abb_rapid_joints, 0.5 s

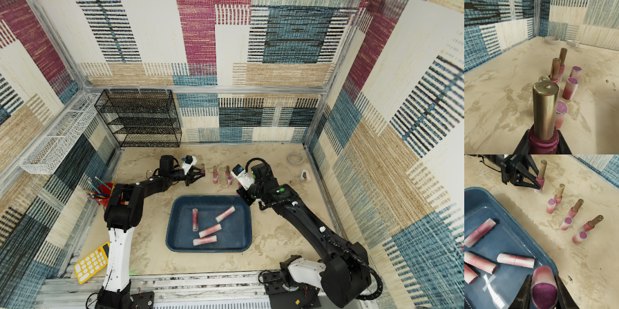R joints 21 68 56 -33 -11 -15, 312 -158 195, 57 41 -71, 62 -78 5, 24. L joints -17 137 92 15 58 23, 505 5 75, 19 -94 -27, -97 -22 7, 24. Camera -116 -48 911, 65 -10 -75, -14 -99 2
T_ROB_R: MoveAbsJ [20.6,68.2,56.1,-33.5,-10.5,-15.4], vmax, fine, tool0;
T_ROB_R: g_MoveTo 23.7;
T_ROB_L: MoveAbsJ [-17.1,137.3,91.7,15.5,57.8,23.1], vmax, fine, tool0;
T_ROB_L: g_MoveTo 24.1;

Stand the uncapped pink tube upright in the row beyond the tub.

T_ROB_R: MoveAbsJ [19.2,79.7,67.1,-43.3,-2.1,-4.2], vmax, fine, tool0;
T_ROB_R: g_MoveTo 0.0;
T_ROB_L: MoveAbsJ [-18.6,148.4,95.3,32.4,62.2,18.0], vmax, fine, tool0;
T_ROB_L: g_MoveTo 0.0;
